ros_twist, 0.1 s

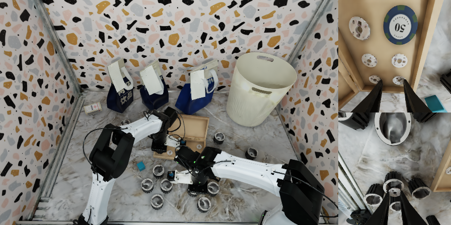R 166 -63 64, 3 3 -100, 99 -11 3, 23. L 358 80 21, 6 -1 -100, -99 12 -6, 42. Camera -109 53 868, 63 -1 -78, 0 -100 2

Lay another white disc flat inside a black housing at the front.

right_twist: {linear: {x: -0.009, y: 0.000, z: -0.034}, angular: {x: -0.10, y: 0.09, z: 0.00}}
right_gripper: {position: 0.013}
left_twist: {linear: {x: -0.049, y: 0.015, z: -0.008}, angular: {x: 0.06, y: 0.21, z: 0.05}}
left_gripper: {position: 0.042}
